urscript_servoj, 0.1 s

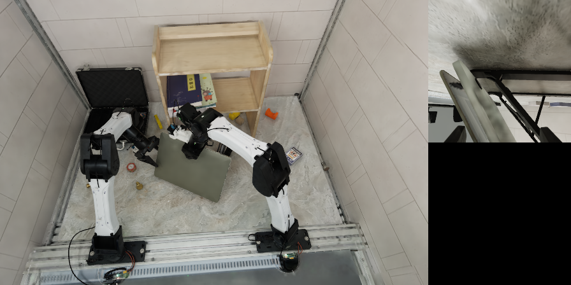R joints 42 115 109 -66 -8 -16, 320 18 163, 13 29 -95, -87 50 4, 46. L joints -6 131 105 -86 39 -58, 349 160 78, -36 -59 -72, 86 -51 -2, 60. Camera -182 -38 956, 56 -4 -83, -7 -100 0
servoj([0.7360, 2.0046, 1.8957, -1.1583, -0.1416, -0.2848]) # right
rq_move(130) # right
servoj([-0.1030, 2.2838, 1.8311, -1.4953, 0.6790, -1.0196]) # left
rq_move(91) # left

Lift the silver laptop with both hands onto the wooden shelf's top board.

servoj([0.7853, 1.9603, 1.8930, -1.1985, -0.2233, -0.2351]) # right
rq_move(131) # right
servoj([-0.0919, 2.2460, 1.8002, -1.5772, 0.6596, -1.0886]) # left
rq_move(95) # left
